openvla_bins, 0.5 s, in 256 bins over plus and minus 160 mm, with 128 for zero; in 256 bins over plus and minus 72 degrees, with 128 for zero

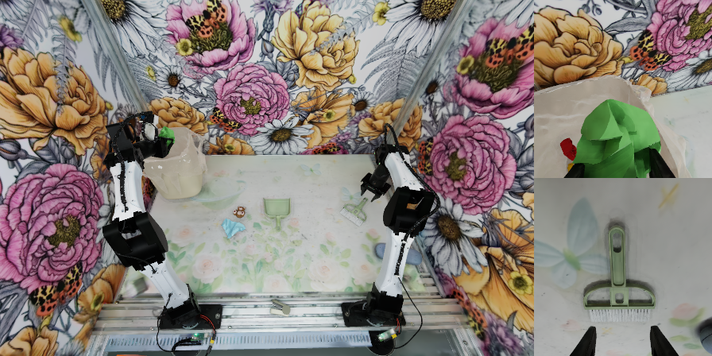R 432 78 966, -7 69 72, 71 54 -45, 41. L -375 -139 838, 26 -41 87, 96 18 -21, 45. Camera 884, 0 -64 -77

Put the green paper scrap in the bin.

128 128 128 128 128 128 114 111 131 150 128 128 128 210
